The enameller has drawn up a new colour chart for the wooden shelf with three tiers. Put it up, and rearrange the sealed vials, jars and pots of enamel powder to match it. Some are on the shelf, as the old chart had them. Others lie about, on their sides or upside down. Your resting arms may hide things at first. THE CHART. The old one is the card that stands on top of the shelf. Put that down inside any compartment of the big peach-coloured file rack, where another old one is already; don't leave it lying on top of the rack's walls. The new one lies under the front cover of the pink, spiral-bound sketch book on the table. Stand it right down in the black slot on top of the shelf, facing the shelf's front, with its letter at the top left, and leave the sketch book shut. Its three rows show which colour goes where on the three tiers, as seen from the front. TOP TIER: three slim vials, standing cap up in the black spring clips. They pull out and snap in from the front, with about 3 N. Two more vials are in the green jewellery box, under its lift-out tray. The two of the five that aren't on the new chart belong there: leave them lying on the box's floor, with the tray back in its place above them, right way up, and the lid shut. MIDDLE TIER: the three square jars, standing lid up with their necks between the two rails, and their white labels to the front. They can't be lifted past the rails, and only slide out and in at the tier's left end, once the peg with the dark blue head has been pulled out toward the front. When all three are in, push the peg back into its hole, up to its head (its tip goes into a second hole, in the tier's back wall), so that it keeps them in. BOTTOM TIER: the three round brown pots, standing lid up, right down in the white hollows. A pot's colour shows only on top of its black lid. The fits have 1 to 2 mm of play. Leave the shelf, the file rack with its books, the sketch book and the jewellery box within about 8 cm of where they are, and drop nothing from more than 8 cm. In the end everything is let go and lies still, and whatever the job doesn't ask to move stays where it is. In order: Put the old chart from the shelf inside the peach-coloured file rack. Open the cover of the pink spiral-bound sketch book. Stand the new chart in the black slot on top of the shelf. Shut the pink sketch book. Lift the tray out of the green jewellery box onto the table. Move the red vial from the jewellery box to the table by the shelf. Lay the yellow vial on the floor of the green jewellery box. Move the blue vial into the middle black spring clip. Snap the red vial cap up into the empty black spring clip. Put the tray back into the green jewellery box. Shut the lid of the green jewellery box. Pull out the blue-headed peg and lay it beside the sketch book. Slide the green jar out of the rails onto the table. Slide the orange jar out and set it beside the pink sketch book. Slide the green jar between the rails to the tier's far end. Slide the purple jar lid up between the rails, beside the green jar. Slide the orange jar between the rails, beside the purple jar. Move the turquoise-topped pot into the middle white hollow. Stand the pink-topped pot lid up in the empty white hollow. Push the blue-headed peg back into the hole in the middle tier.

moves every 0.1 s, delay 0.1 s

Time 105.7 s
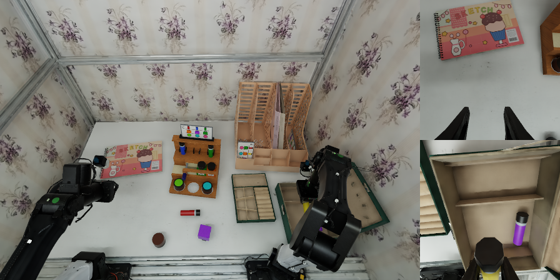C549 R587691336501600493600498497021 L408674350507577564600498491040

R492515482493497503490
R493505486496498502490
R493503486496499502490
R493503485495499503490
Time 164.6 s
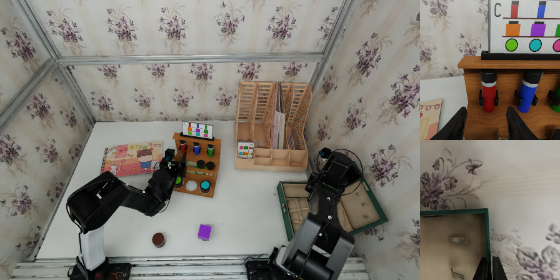C549 R630665353591528531528404503004 L467678390523499597597499477046

R471467494505505472496
R470469493506504473496
R471470492506504475496
R471485496503501480496
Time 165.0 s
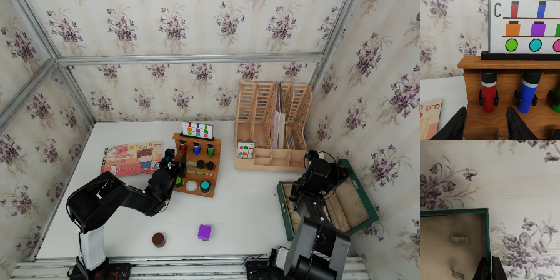C549 R620663353595508530507400503004 L467678390523499597597499477046

R471499500499499485496
R479510501495498493516
R486522502491498500516
R492526500488497509519
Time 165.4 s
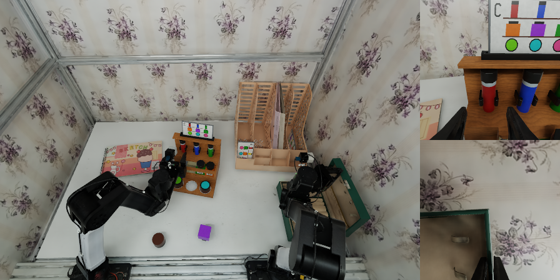C549 R614664354595499531498400502013 L467678390523499597597499477046

R496525497487498515507
R496524495486498520511
R497524494485498522507
R496524493486497525512
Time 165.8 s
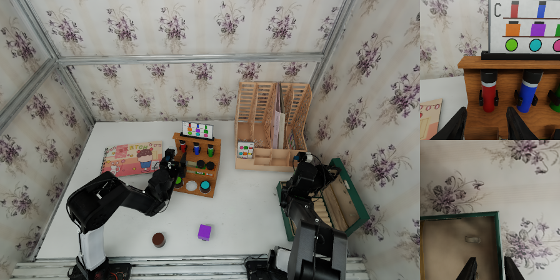C549 R613666355593514533515401500033 L467678390523499597597499477046

R495523492487496527509
R493523492488495532508
R491522491489495535500
R492518492491495536500
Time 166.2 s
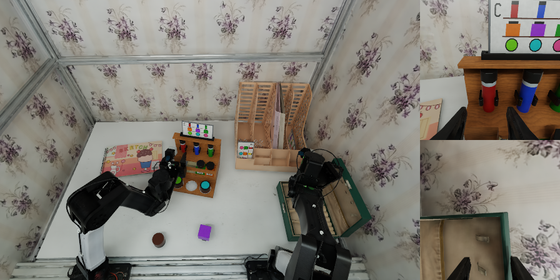C549 R613667355585540535543410500044 L467678390523499597597499477046

R493514492492495536500
R501506494494497527500
R508498495496498518500
R504499496495497509500
